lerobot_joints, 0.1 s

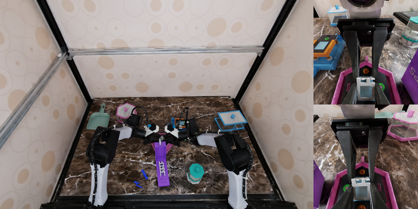R joints 23 120 67 10 -55 -38, 381 6 65, 6 92 -39, 100 -7 -1, 25. L joints -15 124 73 -10 67 59, 382 38 65, -6 -94 -34, -100 6 -1, 25. Camera -109 38 907, 67 2 -74, 2 -100 -1
{"right_j1.pos": 23.2, "right_j2.pos": 120.2, "right_j3.pos": 67.0, "right_j4.pos": 9.6, "right_j5.pos": -55.0, "right_j6.pos": -37.7, "right_grip.pos": 26, "left_j1.pos": -15.1, "left_j2.pos": 123.8, "left_j3.pos": 73.4, "left_j4.pos": -9.7, "left_j5.pos": 67.0, "left_j6.pos": 58.5, "left_grip.pos": 26}

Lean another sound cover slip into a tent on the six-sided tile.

{"right_j1.pos": 23.2, "right_j2.pos": 120.1, "right_j3.pos": 66.7, "right_j4.pos": 10.1, "right_j5.pos": -54.9, "right_j6.pos": -37.7, "right_grip.pos": 55, "left_j1.pos": -15.1, "left_j2.pos": 123.9, "left_j3.pos": 73.4, "left_j4.pos": -9.8, "left_j5.pos": 67.0, "left_j6.pos": 58.5, "left_grip.pos": 55}
